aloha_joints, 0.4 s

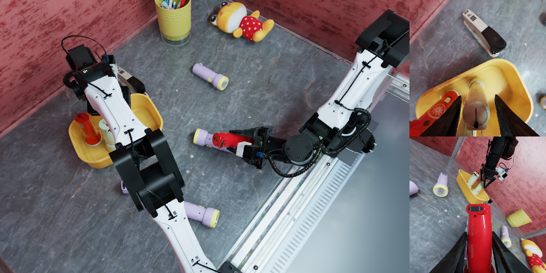R joints 83 89 24 39 62 -18, 189 -17 113, 93 31 -21, 37 -66 65, 36. L joints -19 133 124 -59 12 26, 499 96 107, 28 -31 -91, -73 -68 0, 52. Camera -27 365 862, 32 -40 -86, -77 -63 0
[-0.326, 2.317, 2.163, -1.026, 0.205, 0.447, 0.58, 1.443, 1.552, 0.412, 0.686, 1.074, -0.306, 0.40]

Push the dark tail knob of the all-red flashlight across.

[-0.332, 2.010, 1.869, -1.119, 0.562, 0.925, 0.53, 1.444, 1.539, 0.405, 0.744, 1.092, -0.317, 0.00]
